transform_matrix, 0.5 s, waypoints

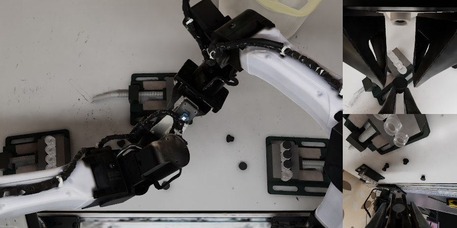R 234 -8 142, -28 51 -81, -55 -78 -30, 32. L 216 11 125, 75 -32 -58, -56 -78 -30, 10. Camera -34 3 878, 33 1 -94, 0 -100 -1
right matrix: 0.784 -0.554 -0.280 0.234 -0.366 -0.778 0.511 -0.008 -0.501 -0.298 -0.813 0.142; gripper: 0.032
left matrix: 0.352 -0.556 0.753 0.216 -0.547 -0.775 -0.316 0.011 0.759 -0.300 -0.577 0.125; gripper: 0.010

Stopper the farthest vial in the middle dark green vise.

right matrix: 0.781 -0.557 -0.282 0.234 -0.371 -0.777 0.508 -0.008 -0.502 -0.292 -0.814 0.141; gripper: 0.033
left matrix: 0.352 -0.555 0.753 0.215 -0.547 -0.775 -0.316 0.011 0.760 -0.301 -0.577 0.125; gripper: 0.000
